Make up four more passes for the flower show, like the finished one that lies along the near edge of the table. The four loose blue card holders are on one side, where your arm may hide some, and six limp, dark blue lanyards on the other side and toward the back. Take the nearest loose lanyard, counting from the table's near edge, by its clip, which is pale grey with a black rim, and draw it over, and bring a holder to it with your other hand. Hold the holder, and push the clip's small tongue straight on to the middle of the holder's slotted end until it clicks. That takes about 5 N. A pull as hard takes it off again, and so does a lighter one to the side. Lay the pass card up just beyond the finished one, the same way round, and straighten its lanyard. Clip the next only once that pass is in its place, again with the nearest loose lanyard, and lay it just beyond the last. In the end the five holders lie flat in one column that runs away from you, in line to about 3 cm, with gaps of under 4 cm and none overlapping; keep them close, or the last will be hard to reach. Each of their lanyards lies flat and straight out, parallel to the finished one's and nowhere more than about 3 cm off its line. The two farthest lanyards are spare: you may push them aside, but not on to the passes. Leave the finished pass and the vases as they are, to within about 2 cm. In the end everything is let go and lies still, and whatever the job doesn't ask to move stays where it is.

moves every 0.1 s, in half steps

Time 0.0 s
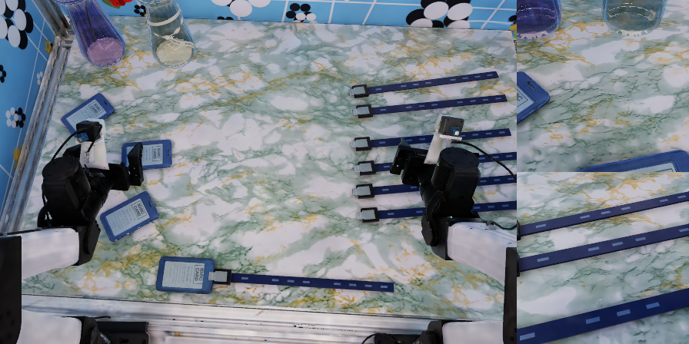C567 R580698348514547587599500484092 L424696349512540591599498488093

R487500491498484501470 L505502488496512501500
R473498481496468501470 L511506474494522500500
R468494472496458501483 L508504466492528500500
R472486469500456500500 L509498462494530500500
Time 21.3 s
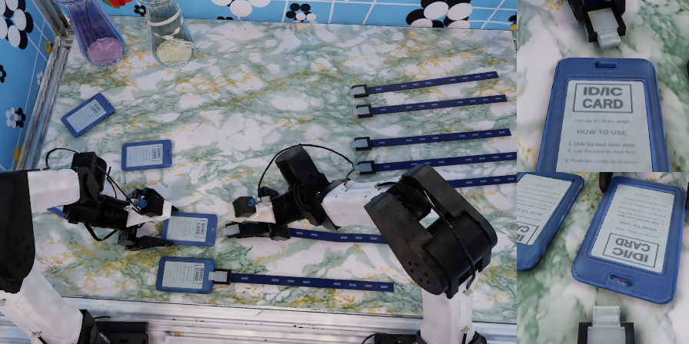C567 R484715309417552480477501597029 L452715310582558494494499400068

R502502501499502498486
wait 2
R500492506499512498490 L499490498499500498490
R497480511501524498490 L501480496499500496490
R499478509501534498490 L501472498
R498478507501540496490 L502466499500500494490
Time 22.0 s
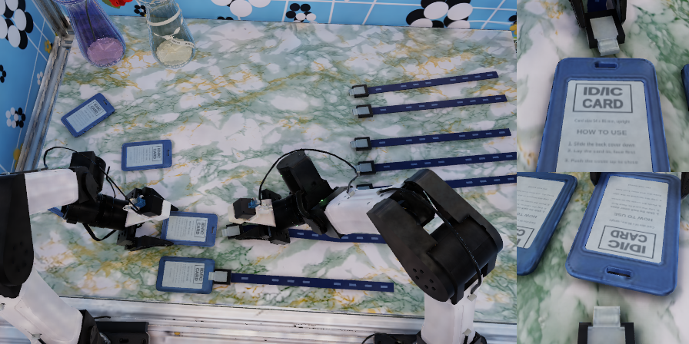C567 R484715308416553486485502599029 L452712310582557494494499400068

R497480509501542498490 L500480506
R495482512504544499490 L500496508
R495482516504534501490 L498506507
R497486518502524501490 L499514502
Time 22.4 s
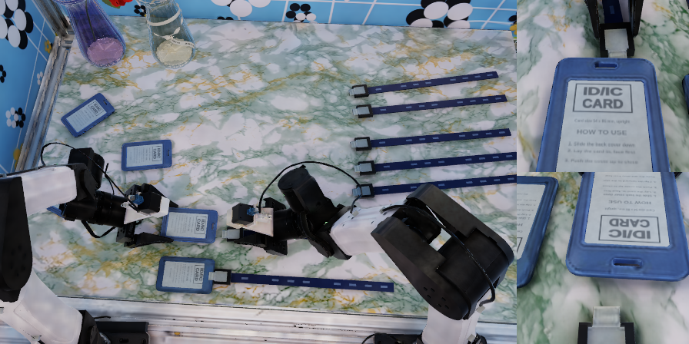C567 R484715307416555499500502600029 L453710311583555495494500400068

R498488520502516501490 L498520499497500503490
R497492518505510503490 L497526497497500505490
R497492518507508502490 L497524497497500505490
R497496518507508502490 L496528493495500506490
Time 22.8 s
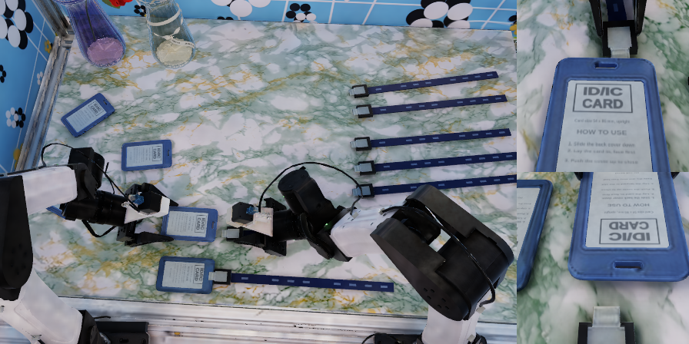C567 R484715307416555501503503600029 L453711312583556496494502400068

R499500517506508500490 L497532489494500506490
R498500515504508501490 L496530487493500504490
R498500513504506501490 L496528487493500504490
R498500513504506501490 L495524489494500506490
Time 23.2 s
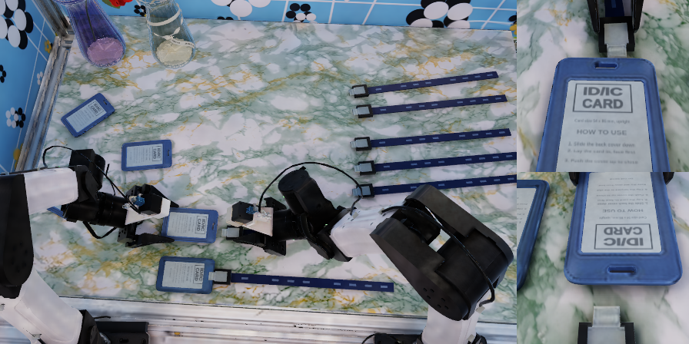C567 R484715307416554501503503600029 L453712311583556496494502400068

R498500513504506501490 L497522490494500506490
R500500513504506501490 L497522490494500506490
R500500513504506501490 L495522491493500504490
R499500511504506501490 L495520491493500504490
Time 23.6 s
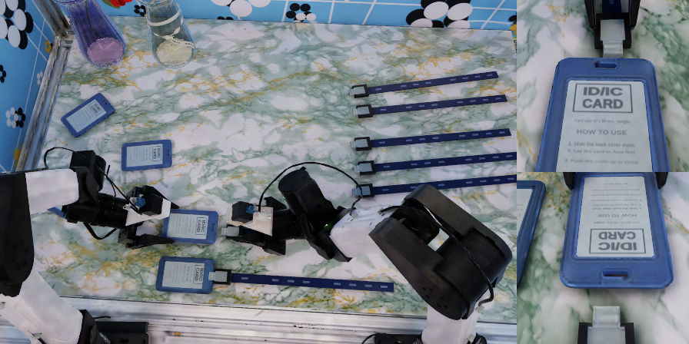C567 R484715308416554503504501600029 L453713311583556495494501400068

R500500508 L496514493495500504490
R500500506 L499506496
hold
hold
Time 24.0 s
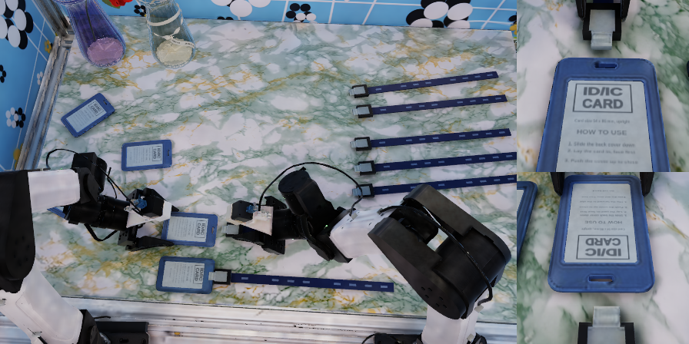C567 R484715309416554505506500600029 L452715310582557494494499400068

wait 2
L500504500
L500508500
R493500496 L500510500
R486502494 L500510500
R479502494 L499508498
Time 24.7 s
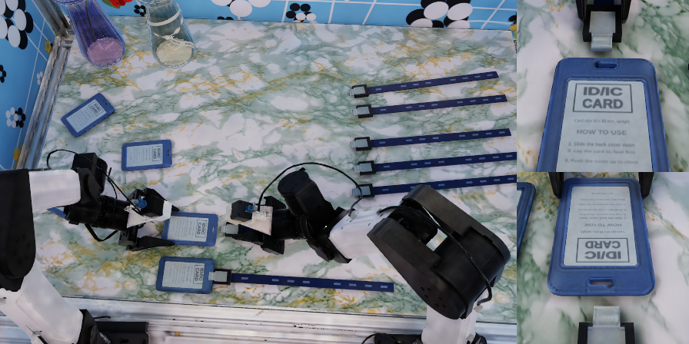C567 R483715309416554506507500600029 L453715310582557495494499400068

R477502494 L499508498
R478502496 L499508498
R478502496 L499508498
R478500496 L499508496
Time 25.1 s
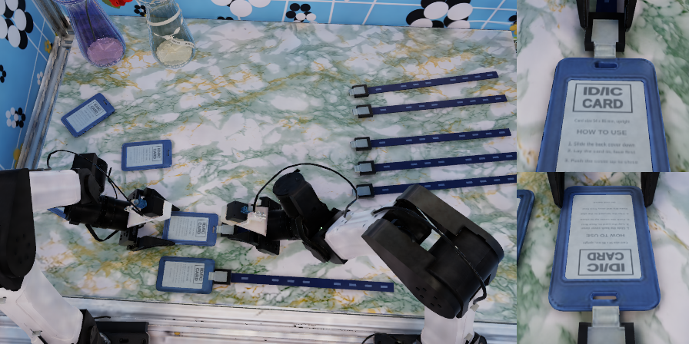C567 R481715309416553506507500600029 L453715311583556495494500400068

R477498494500496500490 L500508494
R470490490501492504490 L504510486497504503490
R463482488505488509490 L507512481494506502490
R449470484508490512490 L513514473492508500490
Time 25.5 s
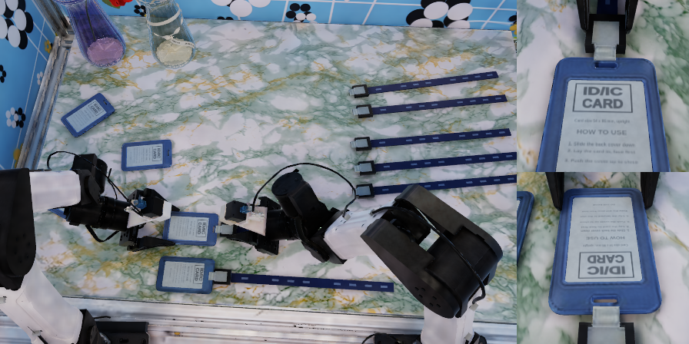C567 R481715309416553506507500600029 L453715310583556496495500400068

R435460480512492517490 L518516463487510500490
R426452477515498521490 L523518458485512500490
R417442473518502524490 L527520450484514501490
R413438470518482526490 L528520448483514499490
